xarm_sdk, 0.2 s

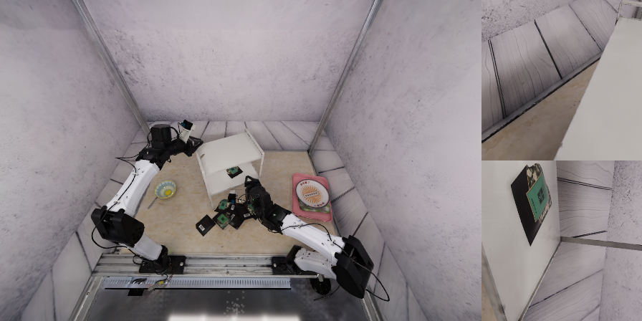R 304 -92 240, 92 29 -28, 28 6 96, 50. L 450 143 372, 69 -64 -35, -68 -74 0, 12. Camera -129 -63 893, 66 1 -75, 1 -100 0
right.set_servo_cartesian([304.5, -91.9, 240.5, 106.4, -1.3, 107.0])
right.set_gripper_position(489)
left.set_servo_cartesian([450.3, 143.1, 372.0, 179.6, -69.4, -42.3])
left.set_gripper_position(120)

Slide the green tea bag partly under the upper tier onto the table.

right.set_servo_cartesian([311.2, -78.1, 231.7, 107.2, 0.9, 112.7])
left.set_servo_cartesian([445.5, 144.7, 342.5, 172.6, -64.2, -35.6])
left.set_gripper_position(118)
